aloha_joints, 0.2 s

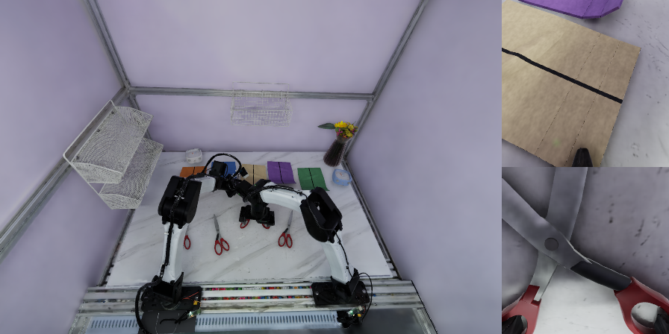R joints 46 125 95 -61 -2 54, 277 -8 14, -5 0 -100, -14 -99 1, 94. L joints -17 129 83 -8 36 39, 471 57 16, 28 -71 -65, -93 -38 1, 0. Camera -146 67 867, 67 -5 -74, -4 -100 4
[-0.291, 2.251, 1.453, -0.142, 0.636, 0.674, 0.00, 0.795, 2.186, 1.666, -1.073, -0.033, 0.937, 1.00]

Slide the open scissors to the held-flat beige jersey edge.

[-0.291, 2.251, 1.453, -0.143, 0.636, 0.674, 0.00, 0.760, 2.215, 1.719, -1.079, -0.002, 0.920, 1.00]
